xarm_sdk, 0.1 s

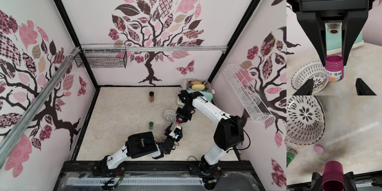R 273 -174 135, -12 20 -97, -49 -86 -12, 29. L 243 -152 106, 86 -50 4, -49 -86 -15, 64. Camera -124 72 885, 65 1 -76, 0 -100 -2
right.set_servo_cartesian([273.3, -173.7, 134.8, -173.1, 11.7, -28.3])
right.set_gripper_position(271)
left.set_servo_cartesian([243.4, -152.4, 106.5, -74.1, -81.0, -135.9])
left.set_gripper_position(601)

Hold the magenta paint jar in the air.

right.set_servo_cartesian([273.1, -173.8, 134.8, -173.2, 11.8, -28.3])
right.set_gripper_position(203)
left.set_servo_cartesian([265.9, -163.2, 101.4, -77.6, -80.8, -132.4])
left.set_gripper_position(602)
